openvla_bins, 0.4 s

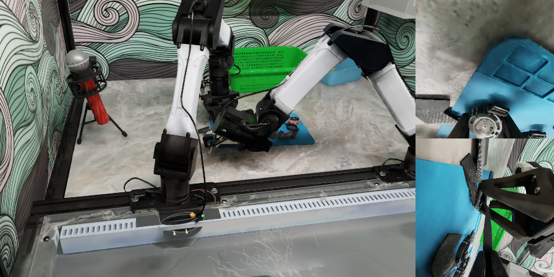R 91 -43 1078, -12 -25 96, -26 -93 -27, 8. L 43 -50 1141, 7 94 34, 83 -24 50, 36. Camera 557, 2 -86 -51

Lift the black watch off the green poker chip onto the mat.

125 126 130 128 128 128 0 128 128 128 128 128 128 85
